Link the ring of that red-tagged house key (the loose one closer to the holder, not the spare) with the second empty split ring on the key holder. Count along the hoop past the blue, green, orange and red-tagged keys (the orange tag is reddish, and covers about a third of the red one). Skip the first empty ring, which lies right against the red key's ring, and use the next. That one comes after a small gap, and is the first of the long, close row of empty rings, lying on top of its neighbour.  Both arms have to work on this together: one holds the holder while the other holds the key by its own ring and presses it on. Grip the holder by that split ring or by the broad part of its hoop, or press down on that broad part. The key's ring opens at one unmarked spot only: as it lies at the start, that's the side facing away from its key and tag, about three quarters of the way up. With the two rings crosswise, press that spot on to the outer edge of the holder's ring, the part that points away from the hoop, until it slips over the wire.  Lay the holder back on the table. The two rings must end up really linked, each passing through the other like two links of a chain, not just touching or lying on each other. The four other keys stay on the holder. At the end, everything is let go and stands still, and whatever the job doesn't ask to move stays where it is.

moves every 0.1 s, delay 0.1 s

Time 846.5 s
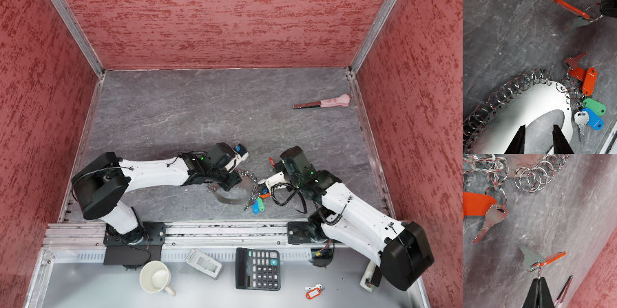C563 R534723347477580555455441567001 L501725339554581522564477426024

L514497498
L512496499
L510495501
L508494502
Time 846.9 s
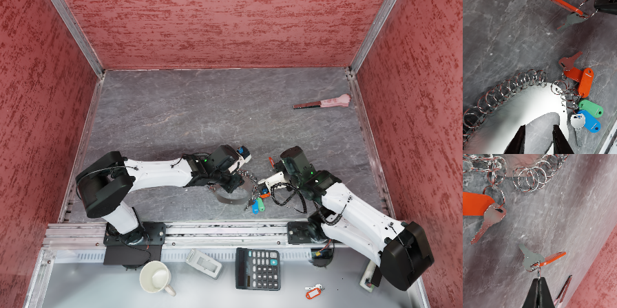C563 R534723348477580555455441567001 L503726338554581522563477426024

L507494502
L507494502
L506494502
L505495501
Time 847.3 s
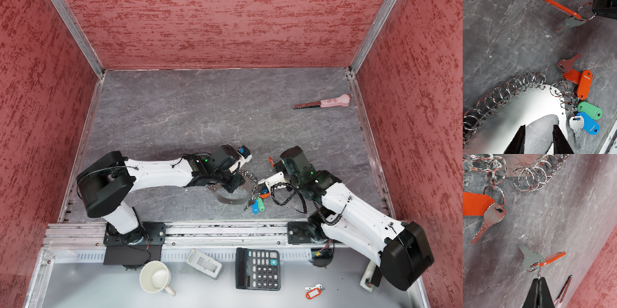C563 R534723348477580555455441567001 L504725338555580523563477426024

L502498501
hold
hold
hold
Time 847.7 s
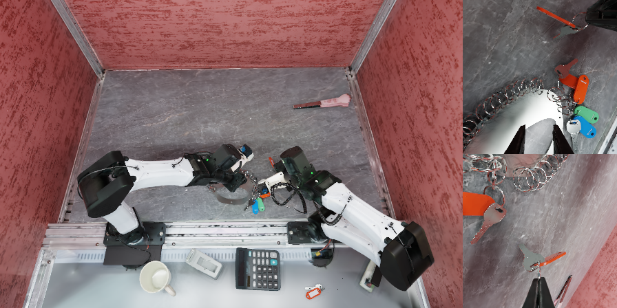C563 R534723348477580555455441567001 L505724338555580523563478426024

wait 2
L506505502499503501500
L511509504499504501500
L513511504498505501500
L511510502499506501500
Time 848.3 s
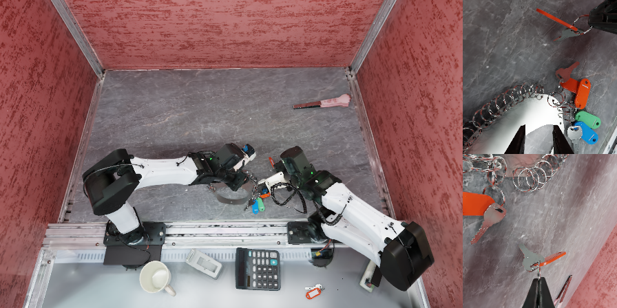C563 R534723348477580555455441567001 L507727340554581522563478426024

L510507501500505499500
L509505501500504498500
L508505502500504498500
L508502502501504498500
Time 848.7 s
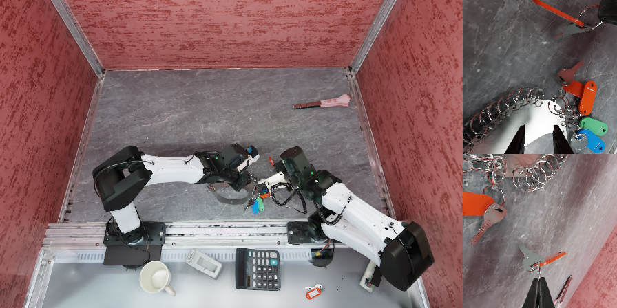C563 R534723348477580555455441567001 L509730340553582520562478424024

L509501502501503497500
L509501502501503497500
L509503502501503497500
L507501501501502498500
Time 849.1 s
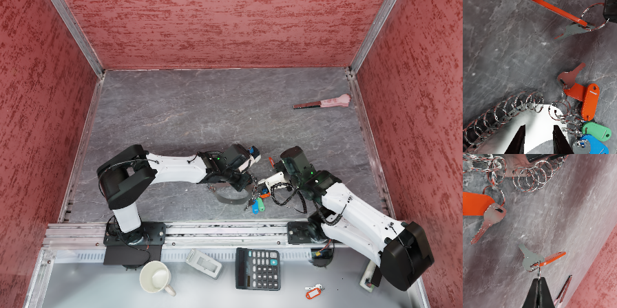C563 R534723348477580555455441567001 L510732340553582520561479424024

L506499500501502497500
L505497501501502497500
L504497501501502497500
L503498501
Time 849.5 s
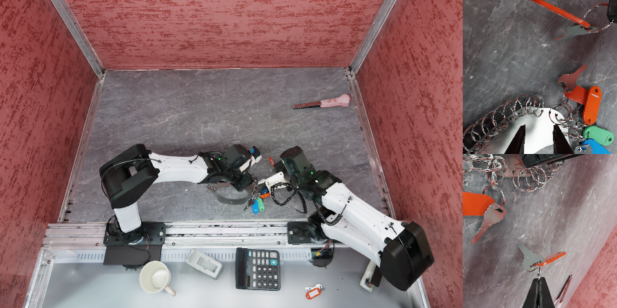C563 R534723348477580555455441567001 L511732341554582520561478424024

L503498500
L503498499
L502499499
hold
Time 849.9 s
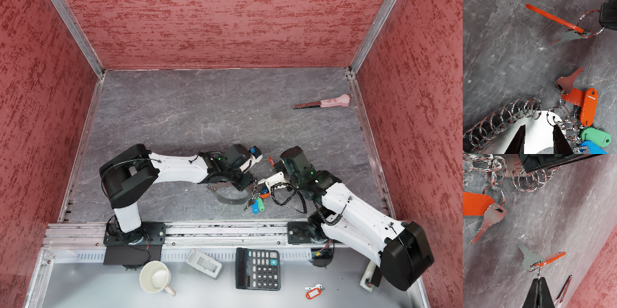C563 R534723348477580555455441567001 L512731341555581520560478423024

hold
hold
hold
L498501500
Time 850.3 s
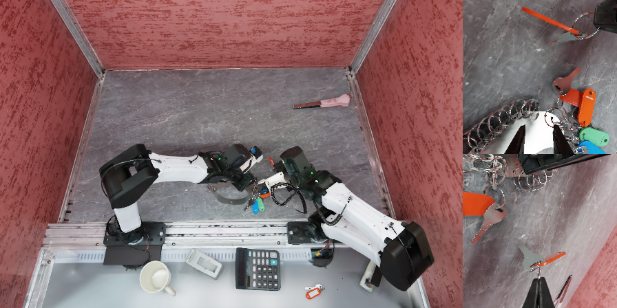C563 R534723347477580555455441567001 L512731341556581519559478422024

L498501500
L498501500
L498501500
L498501500
L500504500
L502507501
L501507501
L502508501
L504507502
L505507502
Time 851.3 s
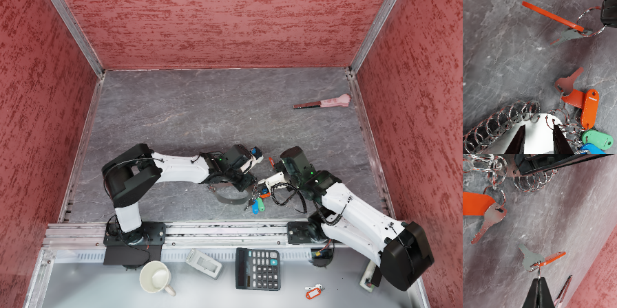C563 R534723347477580555455441567001 L512733341556581519559478422024

L505508502
L506505502
L506502502
L506500502
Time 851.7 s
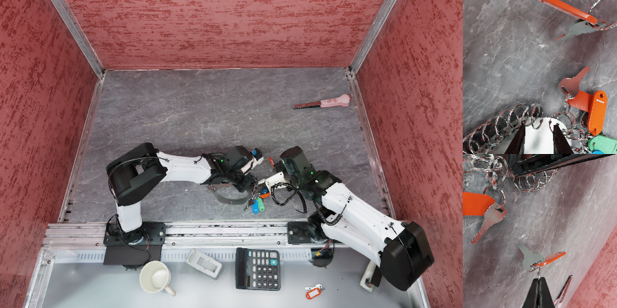C563 R534723347477580555455441567001 L513736341555582519559478423024

L505498501500499499476
L505498501500499499476
L505497501500499499492
L504498501
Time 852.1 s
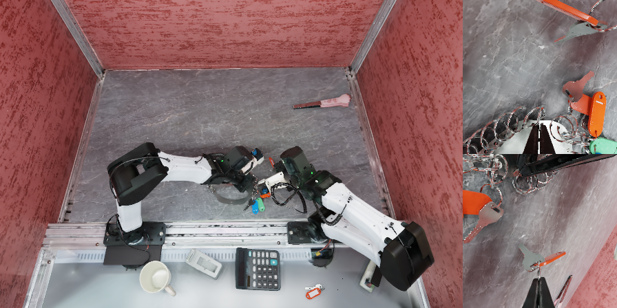C563 R534723347477580555455441567001 L513736341555581519559478422002

L503498501
L502498502
L501498501
L501498501
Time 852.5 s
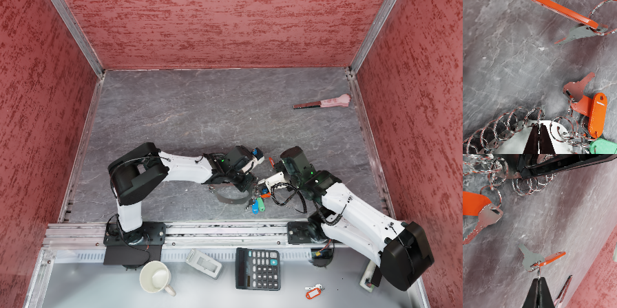C563 R534723347477580555455441567001 L514736341556581519559477423002

hold
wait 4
L500499500498505497499
L500499501497508493499
R496506500 L500499500495512490499
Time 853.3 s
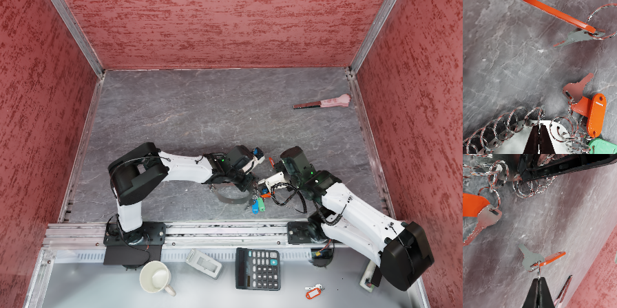C563 R534723347477580555455441567001 L514736342557580517558475422002

R492511500 L500499501495514487499
R487517501500502500500 L499501497494516486499
R484517503501503501500 L500501494494517486499
R488513505502505502500 L501501492496515489499
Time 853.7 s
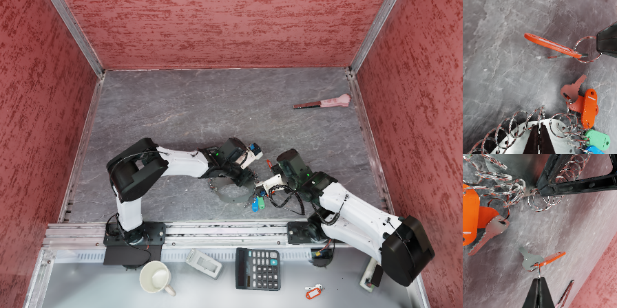C563 R531727347477581554453442567001 L513735344567574507548464420002

R492512503502505501500 L501499491496515489499
R490505505503505503500 L501499491496514489499
R487501506504504504500 L500500493496513489499
R490501506503504503500 L499500493497511491499
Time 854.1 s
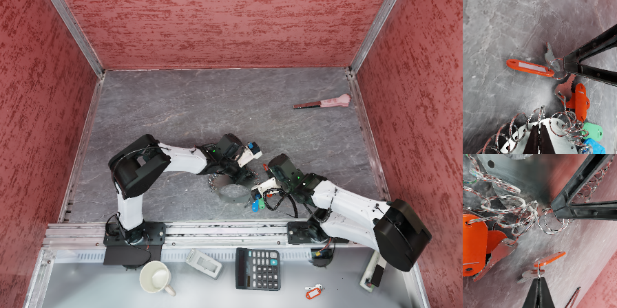C563 R529733346480582553453444569001 L514735344573569497537458417002

R491500504503503503500 L499499492497511491499
R491499502503503502500 L499498492497511491499
R491500501503502502500 L499499493497511490499
R491501500502502502500 L498499494498509492499
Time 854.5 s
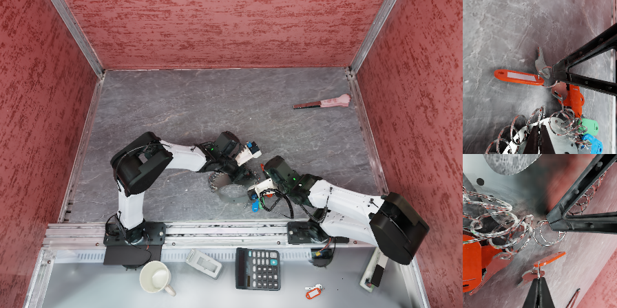C563 R527733345480582554454443568001 L514734344576564491529453417002

R492500501502503502500 L499499494498508493499
R494499501502502502500 L499498494499506495499
R495498503502502502500 L499498494499505496499
R496497504502502502500 L499498494500505496499
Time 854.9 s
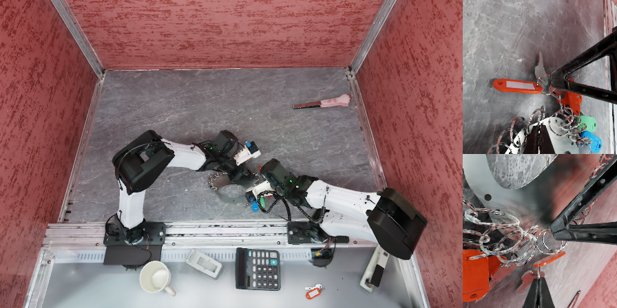C563 R526734344480582554454444569001 L513735344577562488526452416002

R496497504502502502500 L499498494500505496499
R496497504502502502500 L499499495499504496499
R496497503502501502500 L499500496499502498499
R497497503 L498502498
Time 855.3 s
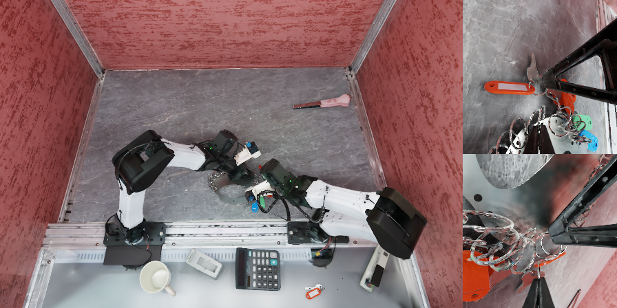C563 R526734345480581555455443569001 L514734343579559485521451416001

R497497502 L498502499
R498498501 L498502499
R498499501 L499502500
hold
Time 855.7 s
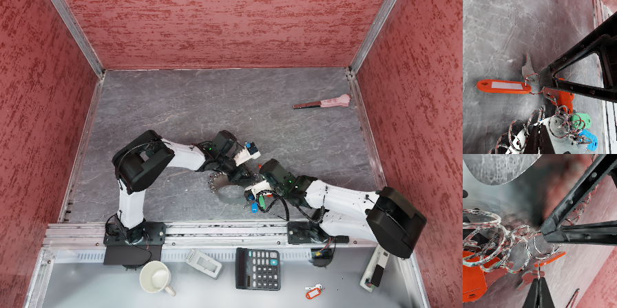C563 R525734345480580556456442568001 L513734342579559484520450416001

hold
hold
hold
hold
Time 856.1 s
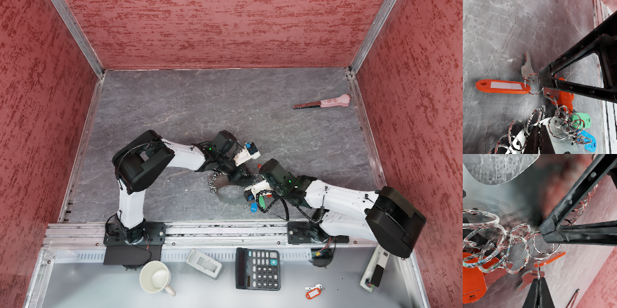C563 R525734345480580556456442568001 L513734342579559484520450416001

hold
hold
hold
hold
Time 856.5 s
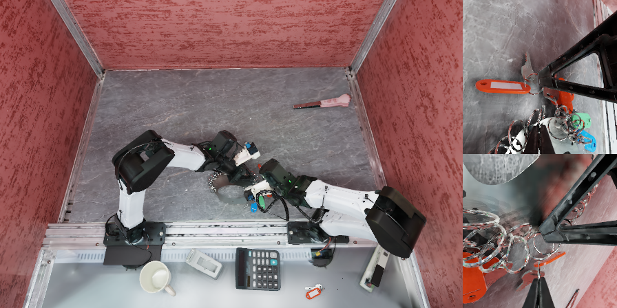C563 R525734345480580556456442568001 L513734342579559484520450416001

hold
hold
hold
hold
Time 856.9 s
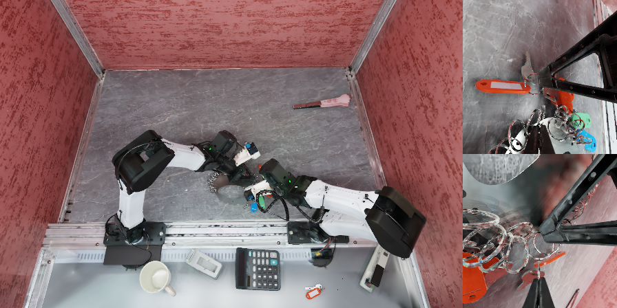C563 R525734346480580556456442568001 L513734343579559485521450416001

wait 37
R499499499501502496500
R498498498502504493500
R497498496503505489500
R498497495503507489500
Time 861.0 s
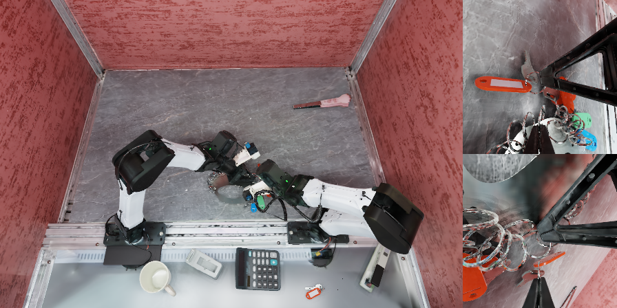C563 R523733345484580557453443567001 L513735342578560484522450416001

R503499495503508487500 L501498501
R507500496503510487500 L502497500
R507499498503508491500 L502497500
R508498499502506495500 L502497500
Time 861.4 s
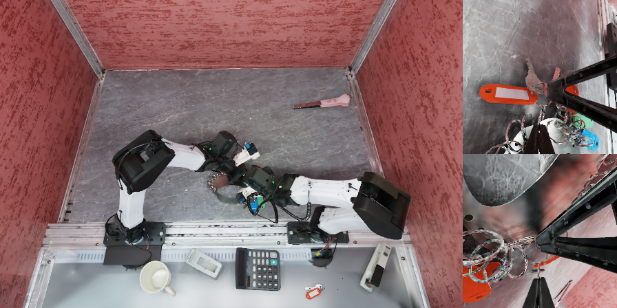C563 R521733344497580559450447568001 L513735343578560485522450416001

R508498500502504497500 L502497500
R507499499502503497500 L501497500
R507499499502503497500 L501498499
R507500499501502497500
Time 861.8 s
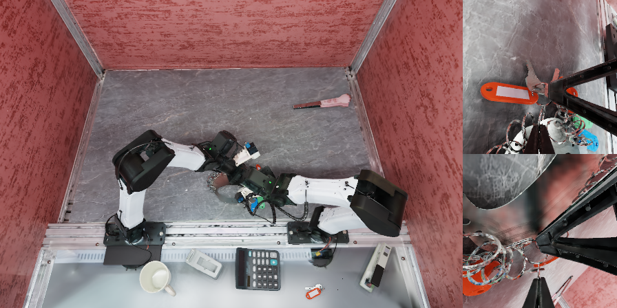C563 R521732344498580560451447569001 L513734343579560485522450416001

R506500500501502498500
R506501500
R505501499
R504501499
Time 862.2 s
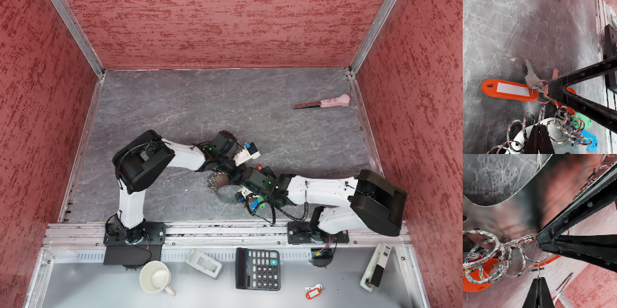C563 R522732344500579561451447569001 L513734343579560485521450416001

R502501499
R502501499
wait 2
R500503499
R499505498
R498505498
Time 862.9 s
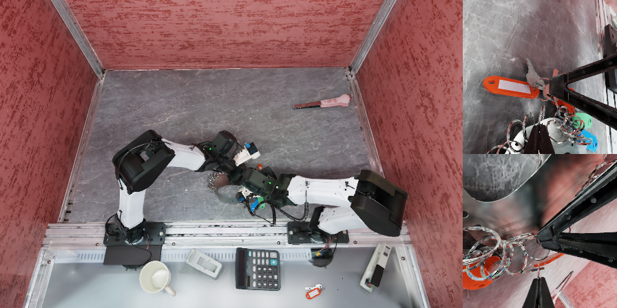C563 R523732344500579561451447569001 L513734343579560485521450416001

R498505498
R497506498
R496506497
R495506497
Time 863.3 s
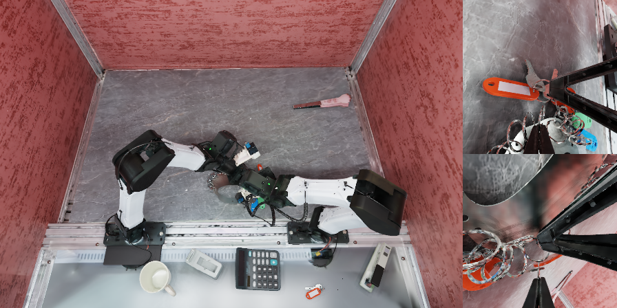C563 R522732344501578563451446568001 L513734343579559485521450416001

R495506496
R494506496497499499500
R495506496
R495505497497499500500
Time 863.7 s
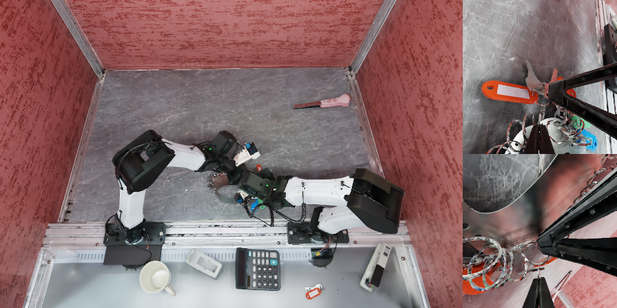C563 R521732343501578563451445568001 L513734342579560484521450416001

R496505496497499500500
R496505497497499500500
R496505497497499500500
R496505497497499500500
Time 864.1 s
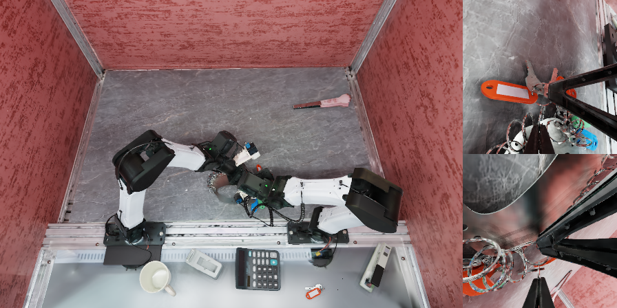C563 R521733343502578563452445568001 L513735342579560484521450416001

R496504496497499500500
R497504496497499501500 L501498501
R497503497497499501500 L501498501
R498502497 L501498502
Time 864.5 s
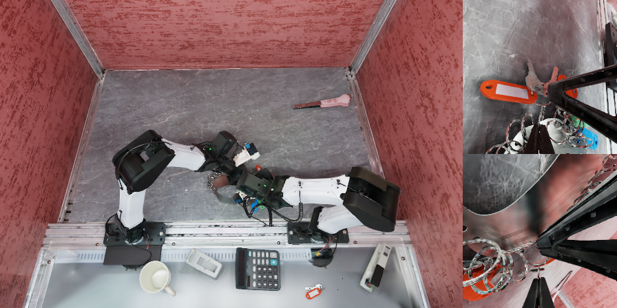C563 R521733343502578563451446569001 L513735342578560484522450416001

R498502498 L501498502
R498502498 L502497502
R499502498 L502497502
R499502498 L502497502
R499502498 L502497502
R499501498 L502497502
R499501499 L502497502
L502497502
L502497502
